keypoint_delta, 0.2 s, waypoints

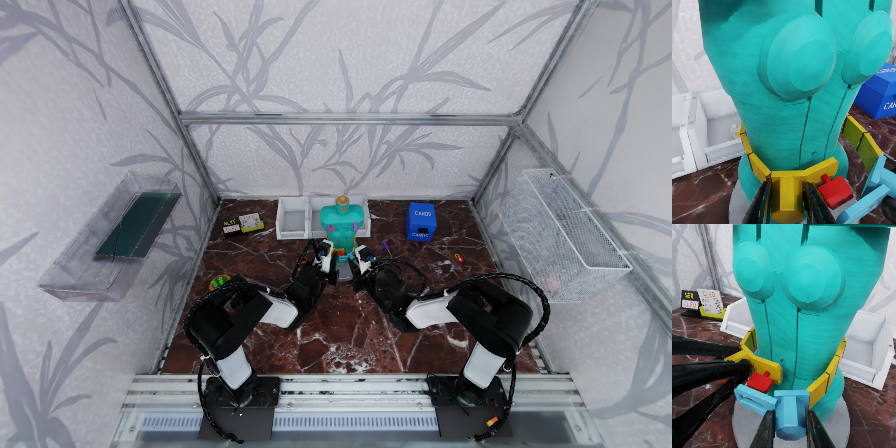R 61 743 460, -50 18 85, 86 -1 51, 18. L -9 742 483, 36 17 92, 93 0 -36, 18. Camera 887, 1 77 63, 100 -1 0

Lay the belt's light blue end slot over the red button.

R498506502505498504498499499 L506502505492500503500500499
